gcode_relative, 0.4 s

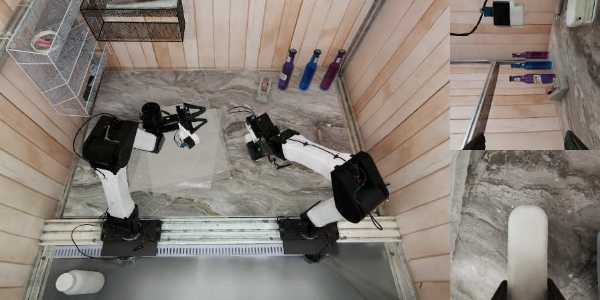R 286 -133 70, 41 18 -89, 41 -91 0, 29. L 383 62 148, 27 -96 -1, -1 1 -100, 68. Camera -165 -12 924, 46 -1 -89, -1 -100 0

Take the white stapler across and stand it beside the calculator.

T1 G91 G1 X0.1 Y-1.6 Z-20.8 A-0.1 B-0.1 C-0.9 S0.0
T2 G91 G1 X0.4 Y-0.1 Z-0.4 A0.0 B-0.1 C-0.2 S69.5
